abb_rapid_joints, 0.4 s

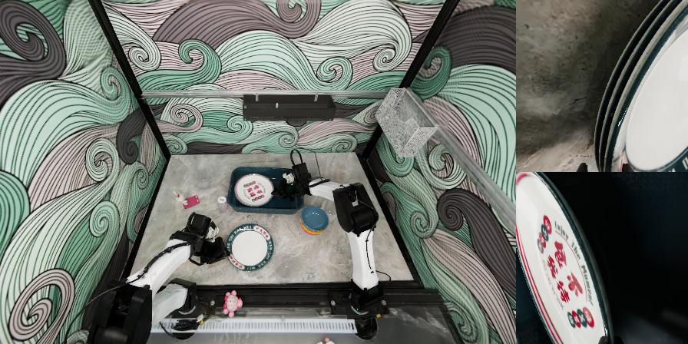R joints 19 130 87 -12 -40 48, 456 -24 37, 21 75 -63, -17 -61 -77, 4. L joints -13 63 26 -39 28 -32, 158 182 41, 9 -52 -85, 23 -82 53, 24. Camera -125 53 884, 65 0 -76, 0 -100 0
T_ROB_R: MoveAbsJ [19.4,129.9,86.7,-12.1,-39.5,48.3], vmax, fine, tool0;
T_ROB_R: g_MoveTo 4.1;
T_ROB_L: MoveAbsJ [-12.6,62.6,25.5,-39.4,28.2,-31.7], vmax, fine, tool0;
T_ROB_L: g_MoveTo 23.6;

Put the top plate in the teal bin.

T_ROB_R: MoveAbsJ [19.6,130.0,85.6,-10.9,-39.0,49.1], vmax, fine, tool0;
T_ROB_R: g_MoveTo 0.0;
T_ROB_L: MoveAbsJ [-12.7,62.8,25.4,-37.8,26.5,-32.0], vmax, fine, tool0;
T_ROB_L: g_MoveTo 24.5;
